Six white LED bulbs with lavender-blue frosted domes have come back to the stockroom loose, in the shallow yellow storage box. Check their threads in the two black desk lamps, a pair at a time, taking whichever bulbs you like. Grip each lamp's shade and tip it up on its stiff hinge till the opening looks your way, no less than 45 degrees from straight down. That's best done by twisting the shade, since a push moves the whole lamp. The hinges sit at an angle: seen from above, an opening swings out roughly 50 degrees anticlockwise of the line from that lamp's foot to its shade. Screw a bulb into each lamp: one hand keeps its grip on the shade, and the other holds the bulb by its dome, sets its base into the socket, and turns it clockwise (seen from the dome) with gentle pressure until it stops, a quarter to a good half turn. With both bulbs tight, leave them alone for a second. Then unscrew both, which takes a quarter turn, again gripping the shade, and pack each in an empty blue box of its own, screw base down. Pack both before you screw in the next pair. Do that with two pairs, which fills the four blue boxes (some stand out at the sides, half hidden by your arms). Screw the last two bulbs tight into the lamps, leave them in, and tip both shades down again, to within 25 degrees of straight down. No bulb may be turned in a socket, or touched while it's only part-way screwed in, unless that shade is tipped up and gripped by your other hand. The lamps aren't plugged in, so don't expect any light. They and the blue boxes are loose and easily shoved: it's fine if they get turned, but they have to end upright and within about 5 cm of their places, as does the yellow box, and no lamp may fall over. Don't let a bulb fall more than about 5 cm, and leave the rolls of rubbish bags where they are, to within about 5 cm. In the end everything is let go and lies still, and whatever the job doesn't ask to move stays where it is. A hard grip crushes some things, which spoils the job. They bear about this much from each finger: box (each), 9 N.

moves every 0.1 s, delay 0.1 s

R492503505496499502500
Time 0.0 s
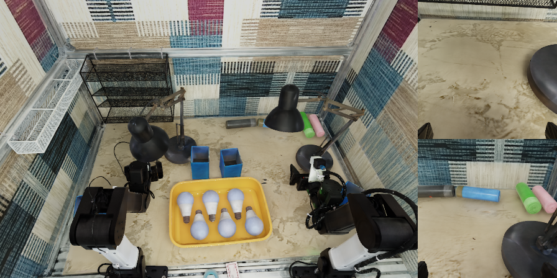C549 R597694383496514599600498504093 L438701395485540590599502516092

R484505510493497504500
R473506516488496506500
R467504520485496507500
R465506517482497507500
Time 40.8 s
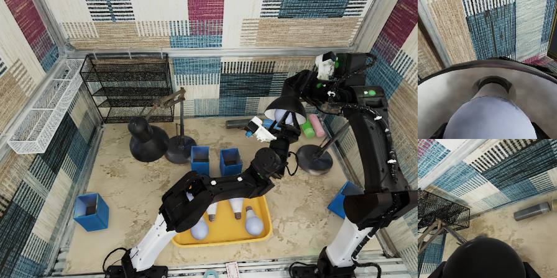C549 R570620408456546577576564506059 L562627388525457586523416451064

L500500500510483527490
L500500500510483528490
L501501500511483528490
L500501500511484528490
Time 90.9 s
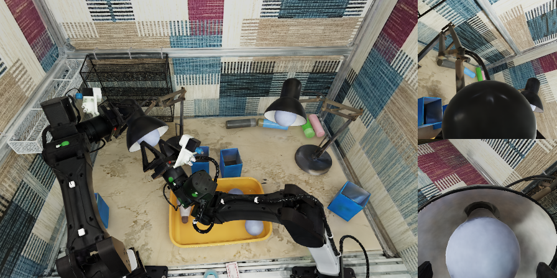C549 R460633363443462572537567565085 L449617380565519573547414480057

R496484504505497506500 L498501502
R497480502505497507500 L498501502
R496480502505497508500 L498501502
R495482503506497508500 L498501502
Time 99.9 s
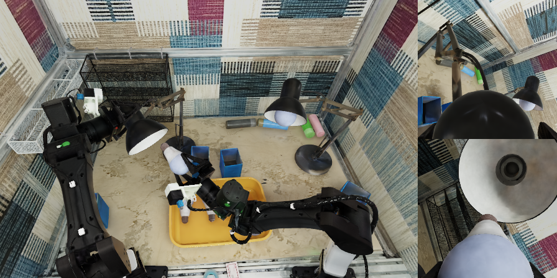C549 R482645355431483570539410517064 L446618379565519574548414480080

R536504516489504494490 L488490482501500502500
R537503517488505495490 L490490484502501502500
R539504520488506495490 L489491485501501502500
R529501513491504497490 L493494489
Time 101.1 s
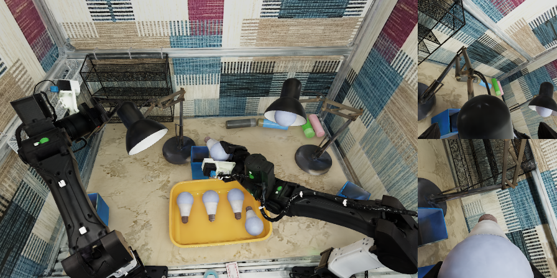C549 R514654374449520584528412538064 L438608378555520581565428474080

R532497502491505501490 L501480520509495510500
R534499502489505501490 L508479524510495511500
R540498503488507502490 L514474530512496512500
R532492502492505503490 L508478523510495509500
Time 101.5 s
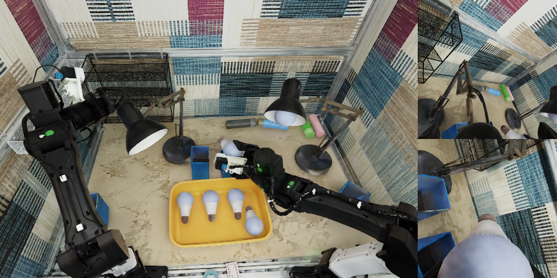C549 R526658377457531585528415545064 L442603384553519583572438468080

R530490499492505504490 L506477523511493508500
R532490498492506505490 L509475525512492508500
R539489499490508505490 L515470529515492509500
R530485499494507506490 L510475523512493507500
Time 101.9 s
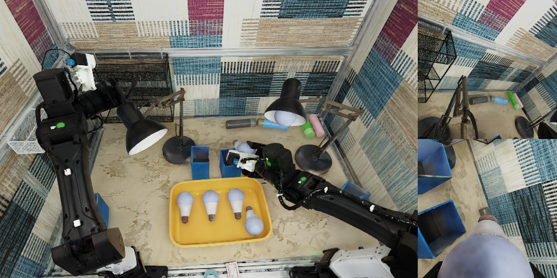C549 R538661378466542584531420552064 L448598391550514585578448463080

R530485496493507506490 L509477522512491506500
R532489494492508506490 L513477523513490506500
R538490494491509506490 L521476526514490506500
R543489493491512506490 L526479524514489505500
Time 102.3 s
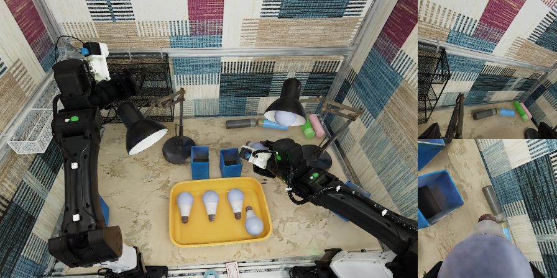C549 R549663379475550583537426556064 L456594397547509588581457461080

R542490490491512507490 L525482522513487505500
R537491489491511507490 L522485519512487504500
R537492487491511507490 L524493516510486503500
R536492486491512507490 L526502515508485503500
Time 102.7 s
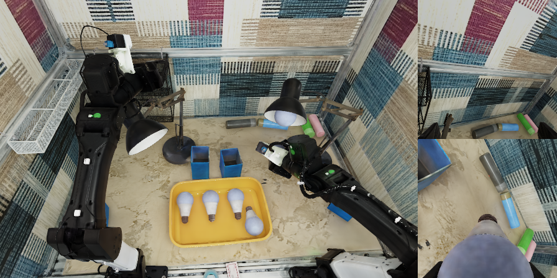C549 R564665377486559580547433558064 L468590401542501591585465461080

R535492485492512507490 L528507513506486503500
R533491484493512507490 L527506506507485503506
R531491484493512507490 L525504502508485504506
R531491484494513507490 L527506500508485504500
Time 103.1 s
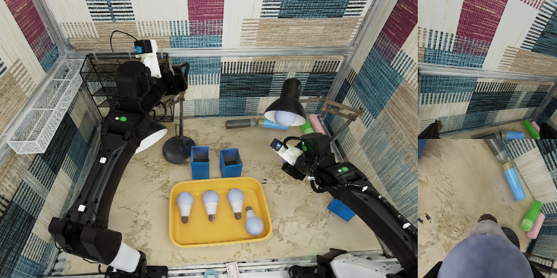C549 R577666374496567574557440557064 L483596403536500593589470466086

R520489487497509507490 L514499498507487503500
R519490486497509507490 L512498498508487503500
R521489486497510507490 L514502497508488503500
R526489485496512507490 L524510495507489505500
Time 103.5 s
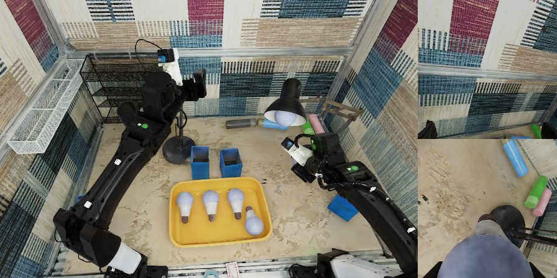C549 R585668371503572569565446554064 L491598401528496596593477471086

R519488487498509506490 L519507496506491504500
R517489486498509506490 L515509500506490504500
R518490484498511506490 L515515504506489505500
R523489483498513507490 L522525506506489506500
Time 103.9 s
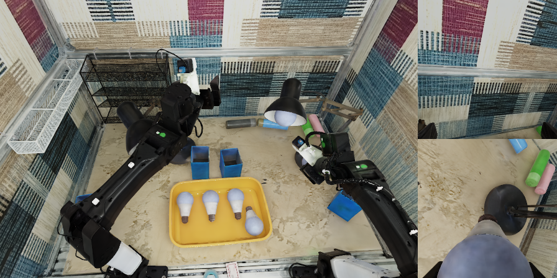C549 R594669367509577564573451549064 L500603399524492597595483475086

R517488486500510506490 L519522506504492505500
R515488485499510506490 L517522505505492506500
R516489484499511506490 L516519502506492506500
R520490482498513506490 L521522500507492507500
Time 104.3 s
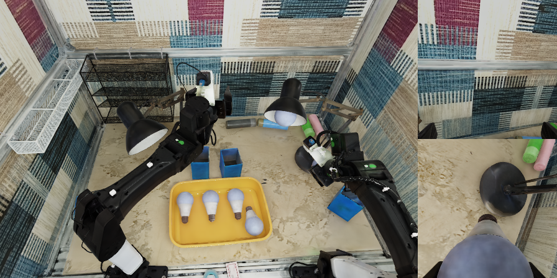C549 R601669363514580558580456541064 L508612400520491598597492479086

R515491485499511505490 L518518500505494506500
R513491484499510505490 L518522500504494507500
R514490483499511506490 L517523498505494507500
R519490481499514506490 L521528496505494508500
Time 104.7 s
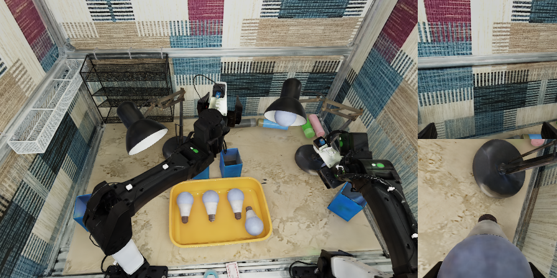C549 R608669359519583552586460532064 L516620399518489598598501482086

R513490485500511505490 L518524497504495507500
R510491485500510505490 L517525496503495508500
R512492483499511505490 L516524494504495509500
R517492481499514505490 L520528491505495510500
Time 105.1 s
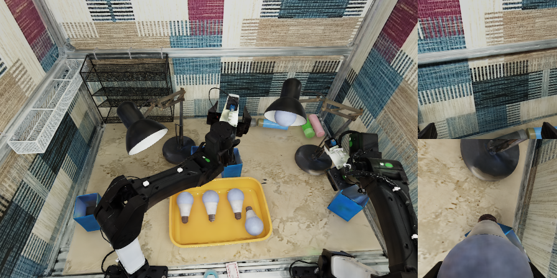C549 R614670354523586546590463522064 L523629398518488598598511484086

R511492485500511504490 L517525493503496508500
R509493485499511504490 L518526491504497509500
R510493484499512505490 L519523489505498508500
R515493481499514505490 L524525485506499509500
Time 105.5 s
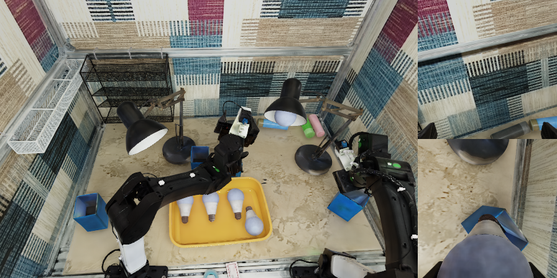C549 R619670350527588540593466512064 L530638394519486597596522485086

R510494485500511504490 L520521488504499507500
R506495488499509504490 L522513486506501505500
R505495490499508504490 L525502483508502502500
R507495489499509504490 L533499478510504500500
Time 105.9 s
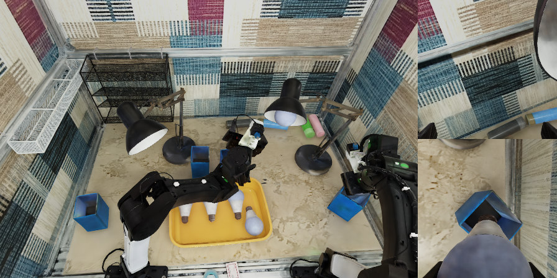C549 R624670345529590533595469502064 L538643390523482596594530483086

R505494491501507503490 L527500482508503500500
R502494493501505503490 L527494482509503497500
R500494495501503503490 L526484482511503495500
R501494496501503503490 L527479481512504493500
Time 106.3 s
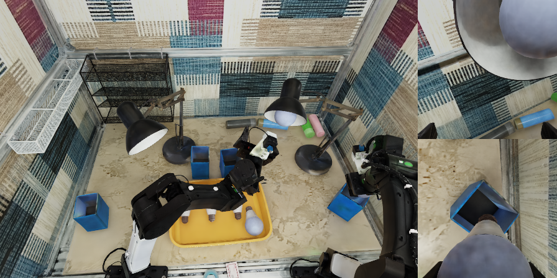C549 R626671343530591529595470496064 L548645383528475593592533481086

R500494497502503503490 L525483482511504494500
R498493498502502502490 L521484484510503494500
R496493499503501502490 L517484488509503494500
R496492499503500501490 L515484490508503494500
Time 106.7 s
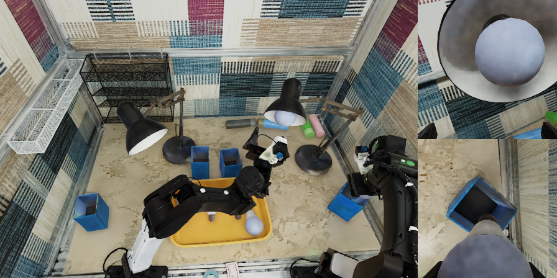C549 R627671342529592527596471494064 L554641378529464589593530481086

R496493499503500501490 L513486491507503495500
R496493499 L512489492506502496500
R497493499 L511494493504502497500
R497494499 L512495494504502497500
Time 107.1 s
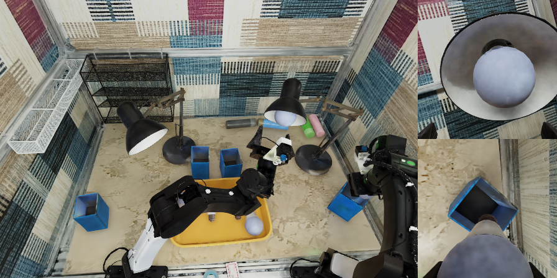C549 R627671342529592528596472494064 L556637376529458586595527482086

R498496499 L512495495503502498500
L513494496504502497500
L512495497503502498500
L511498497502502499500
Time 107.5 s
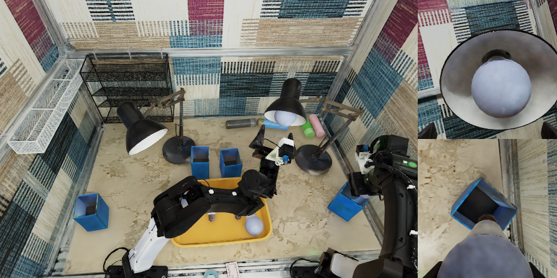C549 R626669342528591530596472493064 L557634375527453584596524483086

L509501497
L509502498
L509502498
L509503498
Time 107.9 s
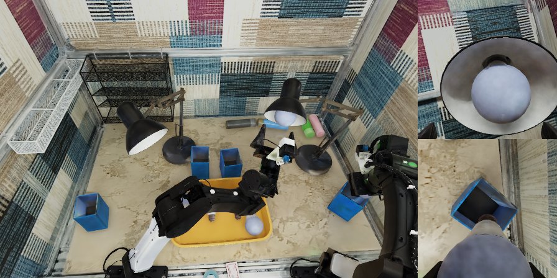C549 R626669342528591530596472493064 L557633375527452584596524483086

L508503498
L506504499
L504503500
L502502501
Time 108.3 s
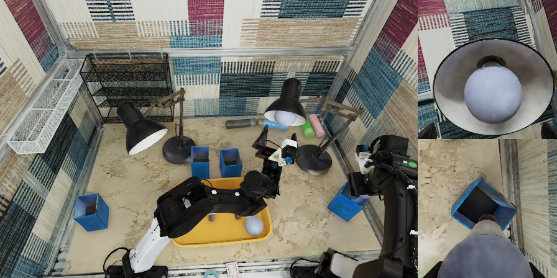C549 R626669342528591530596472493064 L559634374528452583595524482086

hold
hold
hold
R504503503496500503490
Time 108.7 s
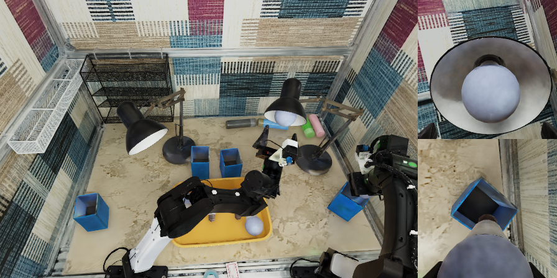C549 R626669342528591530596472493064 L560634374529453583595525481086

R506505506493500507490
R510509510488499511490
R509513511485498515490
R507520509485497515490
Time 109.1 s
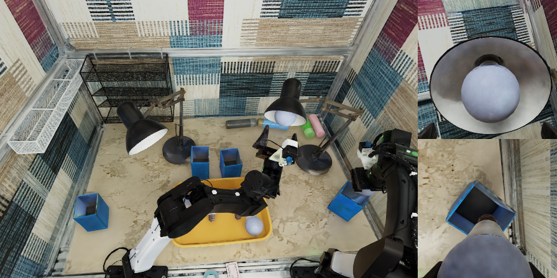C549 R631671346521595521598480493064 L560634374529453583595525481086

R504525506486496515490
R500529501488496513490
R498528500491496511490
R497525500493497509490
